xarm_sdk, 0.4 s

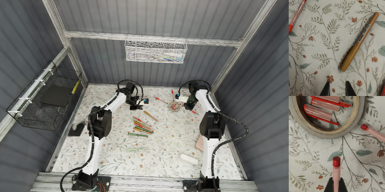R 497 -294 59, 11 0 -99, 84 -54 9, 8. L 483 54 64, 13 -59 -80, -97 8 -21, 24. Camera -69 31 871, 63 0 -77, 4 -100 2
right.set_servo_cartesian([496.7, -294.3, 59.2, 174.8, -3.6, 57.6])
right.set_gripper_position(68)
left.set_servo_cartesian([482.7, 54.3, 64.1, -164.9, -34.6, -103.3])
left.set_gripper_position(210)

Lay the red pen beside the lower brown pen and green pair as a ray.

right.set_servo_cartesian([492.3, -295.0, 15.6, 179.7, -1.5, 60.0])
right.set_gripper_position(0)
left.set_servo_cartesian([375.3, 132.3, 47.4, -179.4, -51.7, -111.1])
left.set_gripper_position(212)
